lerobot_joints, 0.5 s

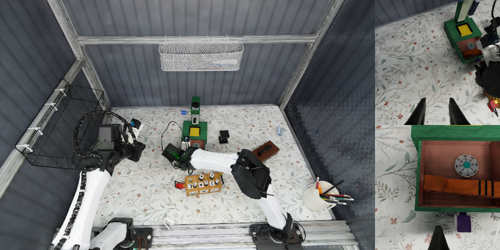R joints 57 127 95 -39 31 57, 338 57 48, 58 -6 -81, -10 -100 0, 0. L joints -3 61 62 -48 15 16, 295 248 244, 65 -30 -70, -42 -91 0, 28. Camera -122 54 880, 63 -1 -77, -2 -100 -1
{"right_j1.pos": 56.8, "right_j2.pos": 127.1, "right_j3.pos": 95.1, "right_j4.pos": -39.1, "right_j5.pos": 31.4, "right_j6.pos": 57.0, "right_grip.pos": 0, "left_j1.pos": -2.9, "left_j2.pos": 60.9, "left_j3.pos": 62.4, "left_j4.pos": -47.7, "left_j5.pos": 14.8, "left_j6.pos": 15.7, "left_grip.pos": 30}

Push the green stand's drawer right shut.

{"right_j1.pos": 50.4, "right_j2.pos": 133.5, "right_j3.pos": 100.7, "right_j4.pos": -30.8, "right_j5.pos": 33.9, "right_j6.pos": 48.7, "right_grip.pos": 0, "left_j1.pos": -2.9, "left_j2.pos": 60.9, "left_j3.pos": 62.4, "left_j4.pos": -47.7, "left_j5.pos": 14.8, "left_j6.pos": 15.7, "left_grip.pos": 30}
